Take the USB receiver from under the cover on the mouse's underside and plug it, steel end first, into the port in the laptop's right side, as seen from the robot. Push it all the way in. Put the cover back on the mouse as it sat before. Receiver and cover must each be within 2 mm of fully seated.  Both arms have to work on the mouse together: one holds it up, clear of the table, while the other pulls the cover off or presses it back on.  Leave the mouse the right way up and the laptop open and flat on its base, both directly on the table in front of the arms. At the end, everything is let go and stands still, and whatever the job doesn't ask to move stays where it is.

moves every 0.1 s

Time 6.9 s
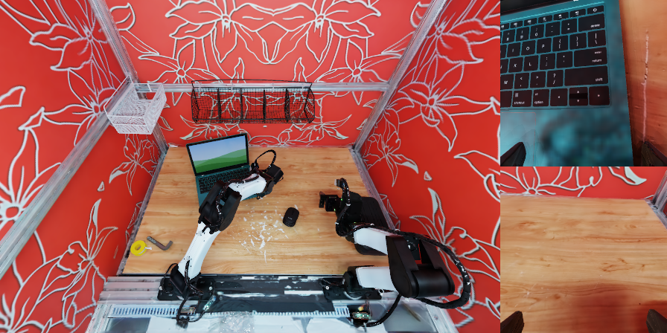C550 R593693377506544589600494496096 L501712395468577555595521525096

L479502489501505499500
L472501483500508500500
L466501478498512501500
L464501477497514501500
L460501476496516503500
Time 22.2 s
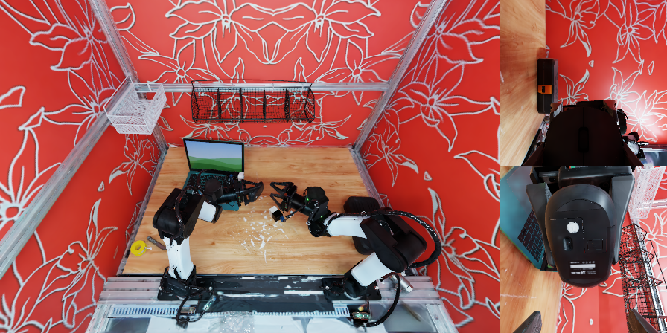C550 R520674367420509559497401512067 L510674366598496520494400507058

R490499490
R480499480496500503500
R477499476495501504500
R483499480494502504500
R489499485494504504500
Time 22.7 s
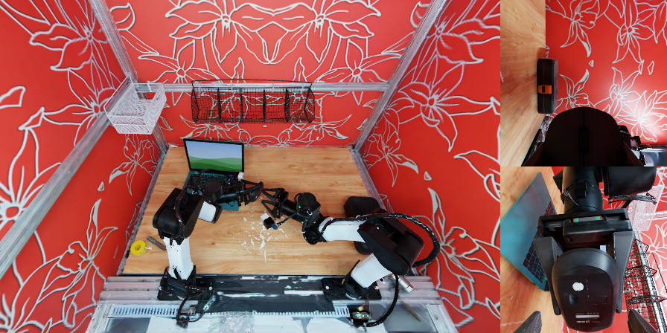C550 R511674359418510556498401515067 L510674366598496520494400507058

R493498488495504504500
R493498488496504504500
R493497488496503504500
R498497493497503504500
R498497496497503503500
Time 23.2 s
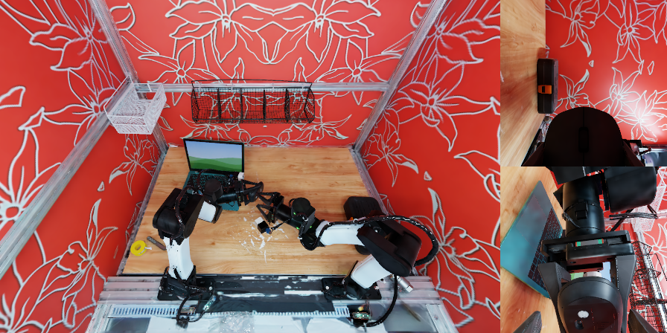C550 R506674355419510557500402518067 L510674366598496520494400507058

R498497498498502503500
R495497498498501503500
R494497499498501503500
R494497501499501502500
R495497503
